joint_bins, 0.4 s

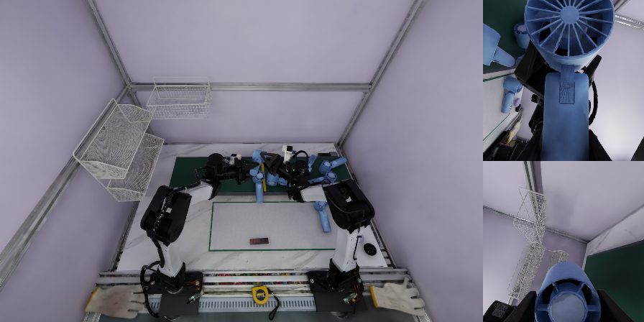R joints 18 113 55 64 -31 75, 465 -49 203, 64 76 7, 29 -16 -95, 57. L joints -23 106 60 41 52 -101, 388 -9 222, 24 -97 -6, 25 0 97, 34. Camera -118 64 894, 63 -1 -78, -1 -100 1

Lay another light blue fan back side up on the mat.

124 123 118 135 124 129 205 132 127 129 119 132 134 59
